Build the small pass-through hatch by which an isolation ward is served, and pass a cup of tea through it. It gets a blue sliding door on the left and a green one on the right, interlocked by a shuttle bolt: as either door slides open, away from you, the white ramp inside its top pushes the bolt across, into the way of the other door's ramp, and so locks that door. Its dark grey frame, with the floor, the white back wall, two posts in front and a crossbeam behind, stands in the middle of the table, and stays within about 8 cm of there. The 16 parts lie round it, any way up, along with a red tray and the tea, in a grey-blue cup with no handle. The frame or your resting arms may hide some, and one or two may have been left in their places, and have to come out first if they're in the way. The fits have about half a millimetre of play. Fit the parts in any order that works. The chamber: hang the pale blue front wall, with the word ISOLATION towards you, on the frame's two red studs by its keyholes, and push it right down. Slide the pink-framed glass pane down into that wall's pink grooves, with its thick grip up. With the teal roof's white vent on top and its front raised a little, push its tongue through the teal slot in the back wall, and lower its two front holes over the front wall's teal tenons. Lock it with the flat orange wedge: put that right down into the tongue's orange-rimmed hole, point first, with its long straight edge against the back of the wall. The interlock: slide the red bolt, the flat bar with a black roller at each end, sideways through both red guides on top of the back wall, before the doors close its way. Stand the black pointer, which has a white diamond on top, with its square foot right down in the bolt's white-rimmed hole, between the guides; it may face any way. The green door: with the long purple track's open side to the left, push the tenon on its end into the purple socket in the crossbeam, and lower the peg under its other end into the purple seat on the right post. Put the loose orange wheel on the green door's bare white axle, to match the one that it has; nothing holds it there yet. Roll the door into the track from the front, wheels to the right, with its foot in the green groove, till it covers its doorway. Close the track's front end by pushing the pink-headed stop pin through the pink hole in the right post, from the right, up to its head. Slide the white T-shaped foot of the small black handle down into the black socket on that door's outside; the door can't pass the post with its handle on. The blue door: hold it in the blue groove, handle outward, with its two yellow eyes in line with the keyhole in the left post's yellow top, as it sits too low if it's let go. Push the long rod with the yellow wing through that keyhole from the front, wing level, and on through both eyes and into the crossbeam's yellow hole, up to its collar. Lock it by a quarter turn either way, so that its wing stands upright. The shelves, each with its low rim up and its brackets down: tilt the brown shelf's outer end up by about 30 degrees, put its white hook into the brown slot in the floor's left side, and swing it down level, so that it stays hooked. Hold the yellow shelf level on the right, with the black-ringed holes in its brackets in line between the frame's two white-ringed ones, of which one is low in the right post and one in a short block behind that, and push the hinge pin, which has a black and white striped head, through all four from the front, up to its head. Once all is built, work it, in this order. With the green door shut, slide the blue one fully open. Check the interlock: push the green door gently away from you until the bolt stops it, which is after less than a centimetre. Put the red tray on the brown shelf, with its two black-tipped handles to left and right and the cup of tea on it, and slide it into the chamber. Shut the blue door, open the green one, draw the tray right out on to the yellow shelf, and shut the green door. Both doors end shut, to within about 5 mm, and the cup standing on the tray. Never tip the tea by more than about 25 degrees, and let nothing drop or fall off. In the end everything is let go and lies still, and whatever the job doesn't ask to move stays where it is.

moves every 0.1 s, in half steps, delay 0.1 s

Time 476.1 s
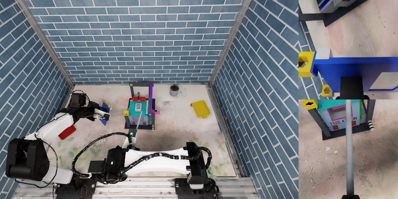C551 R476665313505574567598511481007 L426685380539571559469570436022

R441528476499484492493 L518430516534512483490
R432534471498482490493 L518432510534512483490
R433544473497482488493 L518432510535514480490
R435544479496482491493 L519428509538516478490
